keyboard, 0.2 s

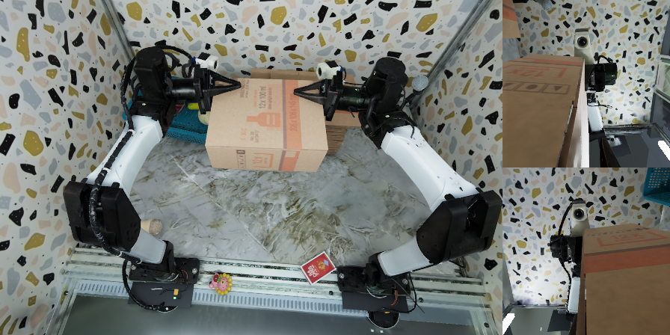R 116 458 482, -99 0 16, 0 100 0, 2. L -36 452 489, 100 -1 6, 0 -100 -3, 17. Camera 859, 1 86 52, 100 -1 0

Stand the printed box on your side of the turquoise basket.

R> f1 w1 x2 L> x17
